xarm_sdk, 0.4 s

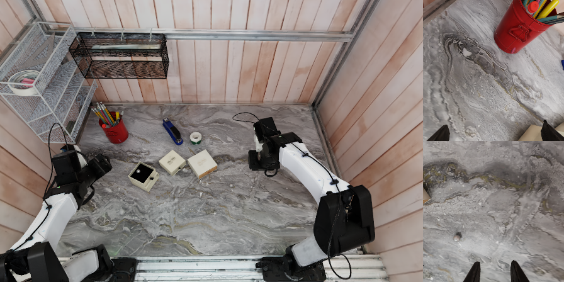R 325 -210 125, 26 9 -96, 4 -100 -8, 30. L 326 373 126, 74 8 -67, 43 -82 38, 86. Camera -94 -28 887, 57 -2 -82, -1 -100 1
right.set_servo_cartesian([325.0, -210.2, 125.4, -175.1, -15.3, 1.0])
right.set_gripper_position(277)
left.set_servo_cartesian([325.6, 372.8, 125.9, 150.4, -40.0, 47.7])
left.set_gripper_position(799)

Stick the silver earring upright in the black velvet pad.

right.set_servo_cartesian([306.8, -295.2, 150.1, -174.0, -22.5, -12.2])
right.set_gripper_position(316)
left.set_servo_cartesian([301.4, 292.2, 110.6, 162.4, -38.4, 44.8])
left.set_gripper_position(624)
